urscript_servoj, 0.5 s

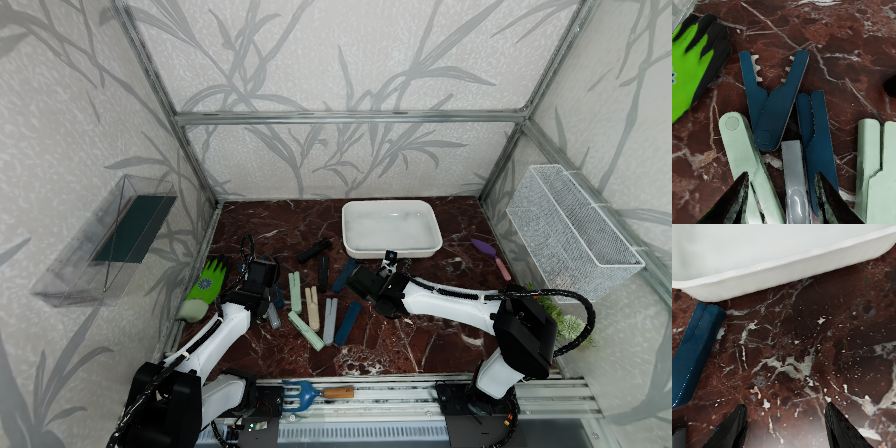R joints 55 96 63 -39 36 65, 282 -79 101, 62 -14 -78, -26 -97 -3, 53. L joints -13 65 33 -24 -22 -27, 284 298 91, 59 24 -77, 34 -94 -3, 47. Camera -121 61 882, 64 0 -77, -1 -100 -1
servoj([0.9549, 1.6770, 1.1045, -0.6891, 0.6332, 1.1301]) # right
rq_move(113) # right
servoj([-0.2348, 1.1351, 0.5832, -0.4207, -0.3758, -0.4699]) # left
rq_move(127) # left

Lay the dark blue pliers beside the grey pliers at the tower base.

servoj([1.0786, 1.8971, 1.4553, -1.0861, 0.4869, 1.4802]) # right
rq_move(114) # right
servoj([-0.3189, 1.1074, 0.6723, -0.7181, -0.3370, -0.6366]) # left
rq_move(129) # left
